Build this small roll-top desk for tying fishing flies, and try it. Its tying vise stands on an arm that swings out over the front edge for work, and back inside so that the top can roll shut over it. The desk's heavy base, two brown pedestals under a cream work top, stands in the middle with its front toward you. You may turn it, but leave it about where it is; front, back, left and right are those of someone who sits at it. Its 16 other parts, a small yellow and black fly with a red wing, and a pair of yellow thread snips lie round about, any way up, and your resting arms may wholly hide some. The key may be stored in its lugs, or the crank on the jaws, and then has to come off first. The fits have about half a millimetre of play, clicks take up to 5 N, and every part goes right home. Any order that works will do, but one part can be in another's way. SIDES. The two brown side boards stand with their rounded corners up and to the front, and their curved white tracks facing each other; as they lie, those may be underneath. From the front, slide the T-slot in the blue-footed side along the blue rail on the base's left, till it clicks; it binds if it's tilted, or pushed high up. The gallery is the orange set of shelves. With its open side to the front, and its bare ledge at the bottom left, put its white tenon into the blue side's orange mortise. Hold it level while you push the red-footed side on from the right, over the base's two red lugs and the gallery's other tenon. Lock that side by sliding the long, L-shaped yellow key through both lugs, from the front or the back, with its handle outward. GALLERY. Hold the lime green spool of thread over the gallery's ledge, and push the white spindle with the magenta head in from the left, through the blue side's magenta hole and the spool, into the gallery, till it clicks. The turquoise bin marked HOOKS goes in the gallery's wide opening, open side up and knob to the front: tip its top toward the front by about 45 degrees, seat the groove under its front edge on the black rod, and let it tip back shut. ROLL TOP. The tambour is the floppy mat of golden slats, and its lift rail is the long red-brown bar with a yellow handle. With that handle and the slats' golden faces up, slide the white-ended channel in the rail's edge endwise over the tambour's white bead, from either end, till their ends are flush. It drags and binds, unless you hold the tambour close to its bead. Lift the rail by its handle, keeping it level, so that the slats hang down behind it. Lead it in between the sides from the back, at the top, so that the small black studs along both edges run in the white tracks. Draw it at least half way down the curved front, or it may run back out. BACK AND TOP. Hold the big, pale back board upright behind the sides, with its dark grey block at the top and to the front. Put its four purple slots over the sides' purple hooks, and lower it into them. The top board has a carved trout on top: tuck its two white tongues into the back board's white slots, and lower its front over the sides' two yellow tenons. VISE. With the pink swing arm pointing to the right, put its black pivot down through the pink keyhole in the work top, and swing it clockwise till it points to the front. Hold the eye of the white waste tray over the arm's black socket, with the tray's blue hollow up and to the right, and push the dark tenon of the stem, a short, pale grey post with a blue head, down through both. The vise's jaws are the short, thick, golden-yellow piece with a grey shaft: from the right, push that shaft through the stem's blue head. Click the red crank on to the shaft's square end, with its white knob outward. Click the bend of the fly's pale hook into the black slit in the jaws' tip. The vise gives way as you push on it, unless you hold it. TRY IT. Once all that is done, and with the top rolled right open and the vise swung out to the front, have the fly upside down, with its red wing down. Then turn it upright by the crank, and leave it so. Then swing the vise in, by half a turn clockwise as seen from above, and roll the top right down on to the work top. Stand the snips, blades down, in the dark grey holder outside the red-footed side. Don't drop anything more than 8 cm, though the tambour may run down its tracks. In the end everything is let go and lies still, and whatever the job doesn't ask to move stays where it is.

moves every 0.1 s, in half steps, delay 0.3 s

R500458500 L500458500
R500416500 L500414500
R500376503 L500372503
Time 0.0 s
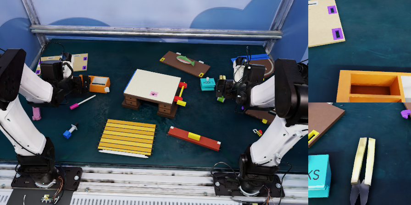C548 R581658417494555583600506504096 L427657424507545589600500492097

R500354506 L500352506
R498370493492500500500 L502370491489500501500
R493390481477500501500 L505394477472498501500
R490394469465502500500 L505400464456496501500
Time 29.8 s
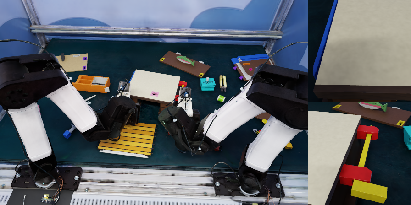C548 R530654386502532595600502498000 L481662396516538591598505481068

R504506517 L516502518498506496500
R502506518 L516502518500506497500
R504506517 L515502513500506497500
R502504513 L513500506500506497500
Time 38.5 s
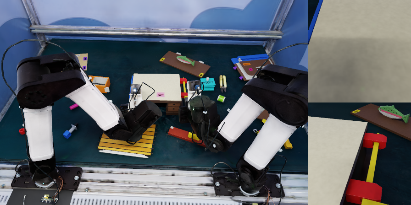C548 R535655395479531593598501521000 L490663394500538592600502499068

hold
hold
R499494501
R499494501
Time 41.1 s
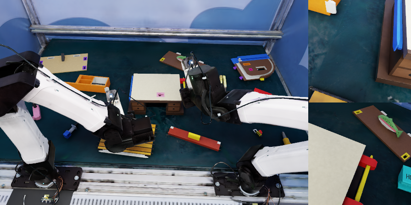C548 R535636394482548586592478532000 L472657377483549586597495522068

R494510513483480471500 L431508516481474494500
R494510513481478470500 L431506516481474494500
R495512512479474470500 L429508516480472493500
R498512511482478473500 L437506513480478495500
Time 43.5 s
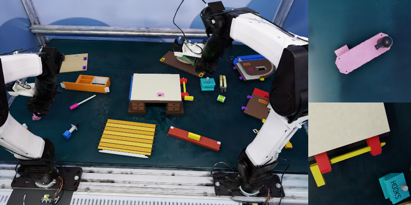C548 R543631405477593528526478594000 L401658382455588512505490599068

R500552449469468513500 L489492482491470481500
R494552456476478511500 L497494494491470481500
R490548467481484509500 L500494508491466481500
R492544474485488508500 L504494522492468482500
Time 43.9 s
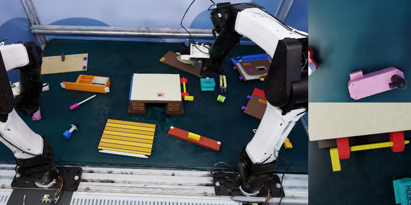C548 R546634401469595511510491599000 L393656379463593499481494598068

R493534481488492508500 L511496524494476486500
R493526483489494506500 L519498515494486489500
R493524483489494506500 L519498509494490492500
R493522483488494505500 L517496508493492493500
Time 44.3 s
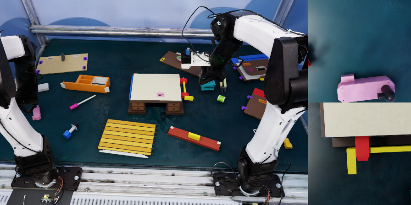C548 R546640398467594505504496600000 L392656383470595492466497594068

R495522482488494505500 L519496509493494493500
R496522480488496505500 L520496510493496493500
R495524479485496505500 L520496507493496493500
R495522479485496505500 L519494506493496493500
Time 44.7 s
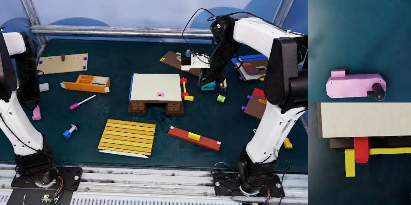C548 R545641399466594506503495600000 L392657386472596490460498592068

R495518482486496504500 L518494500494498495500
R496516480486496504500 L517494496494498495500
R495516479486496504500 L517494491494500495500
R496516478486496504500 L514494491493500496500
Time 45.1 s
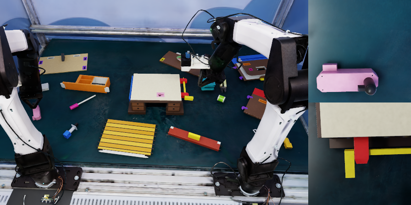C548 R545642399466594506503495600000 L393658389473596490459498591068

R496516478486496504500 L514494491493500496500
R498514479486496504500 L514494491493500496500
R498510482489496503500 L512496492493500496500
R499504486493498502500 L508498494
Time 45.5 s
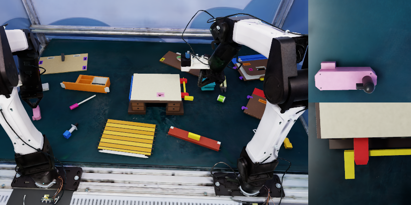C548 R545643398465594504503497600000 L393657389474596489458499591068

R500500492 L505500494
R501500496
hold
hold
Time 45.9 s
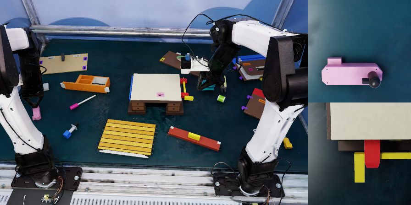C548 R545645396464593500501501600000 L394657388475596487458501591068

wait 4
R492520500500500500532
R482538500501500501532
R480536501501498501520
R476532511
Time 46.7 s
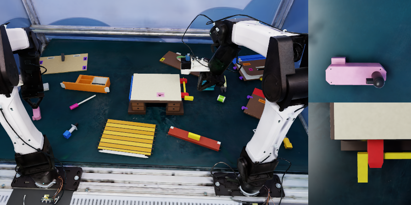C548 R545645396464593499501502600005 L395657388476596486458503591068

R474528517506500503500
R477526514
R479526511
R479522514
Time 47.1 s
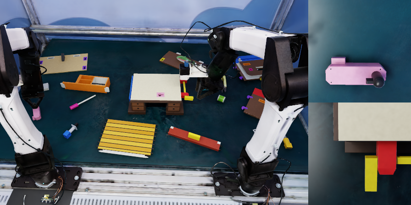C548 R544650394464593497500503600031 L395657388476596486458503591068

R479522511
R482516511
R483514509
R483514509
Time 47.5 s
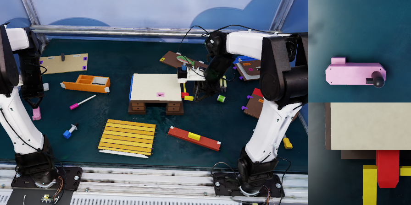C548 R542654395464593497500503600031 L395657388476596486458503591068

R482520508
R481522507
R485516508
R486508509
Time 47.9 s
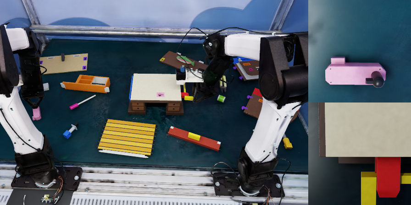C548 R541657395464593498501503600031 L395657388476596486458502591068

R489504509
R488504508
R489502506
R489504506
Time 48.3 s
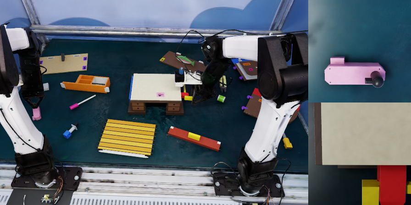C548 R541658395464593498501503600031 L395657388476596486458502591068

R490502505
R494502503
hold
hold
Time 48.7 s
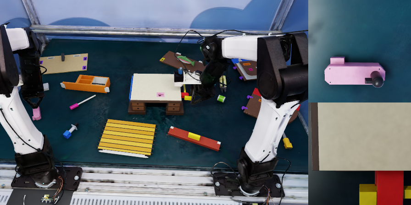C548 R540658396464593498501502600031 L395657388476596486458502591068

hold
R500500500500500500469
R500500500500500500469
R500500500500500500488
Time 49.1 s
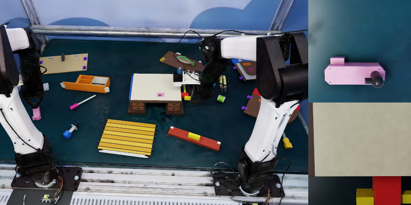C548 R539659396463593499501502600031 L395657388476596486458502591068

R500500500500500500491
R500500500500500500491
R501500501500500500491
hold
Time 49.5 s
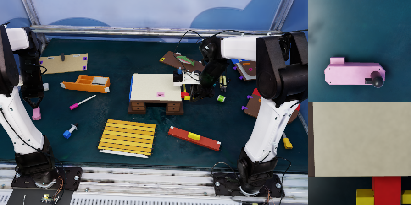C548 R539659396463593499501502600010 L395657388476596486458502591068

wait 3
R501500490501500499491
R502500480501500496491
R501500472501500493491
R502500462501498490491
R503500452498498487491
R503500443495498488491
R504500439494496486490
R504500436494494486490
